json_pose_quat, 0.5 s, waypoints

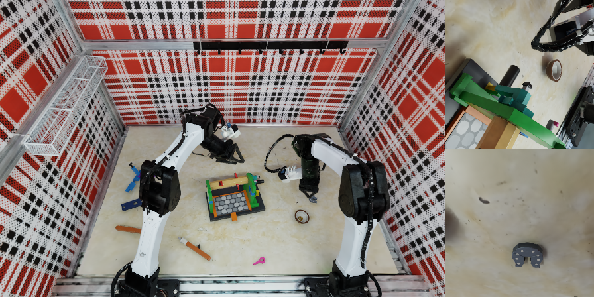R 337 -285 71, -17 -23 -96, 94 -34 -8, 57. L 401 4 178, -15 -74 -65, -40 -56 73, 38. Camera -121 64 886, 64 -1 -77, -1 -100 0
{"right": {"position": [0.337, -0.285, 0.071], "rotation": [0.045, 0.807, 0.573, -0.137], "gripper": 0.057}, "left": {"position": [0.401, 0.004, 0.178], "rotation": [0.415, 0.882, -0.220, 0.017], "gripper": 0.038}}

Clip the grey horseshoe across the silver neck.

{"right": {"position": [0.335, -0.297, 0.069], "rotation": [0.099, 0.807, 0.565, -0.140], "gripper": 0.058}, "left": {"gripper": 0.039}}
